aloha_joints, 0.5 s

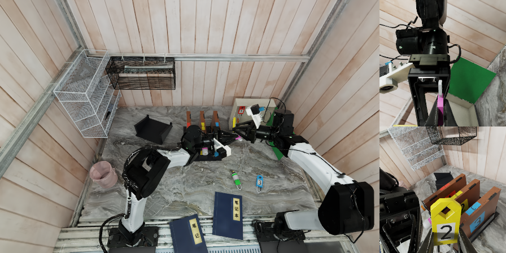R joints 5 80 58 -7 -52 -6, 366 -141 269, 46 84 -29, 79 -54 -30, 30. L joints -40 115 67 61 48 57, 318 -128 266, 2 -99 14, -41 -14 -90, 5. Camera -106 90 878, 62 -3 -78, -4 -100 1
[-0.695, 2.011, 1.168, 1.062, 0.837, 0.987, 0.06, 0.093, 1.401, 1.016, -0.116, -0.915, -0.104, 0.32]

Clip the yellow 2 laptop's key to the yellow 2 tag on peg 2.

[-0.712, 2.026, 1.124, 1.046, 0.789, 0.998, 0.00, 0.098, 1.405, 1.018, -0.108, -0.941, -0.092, 0.00]
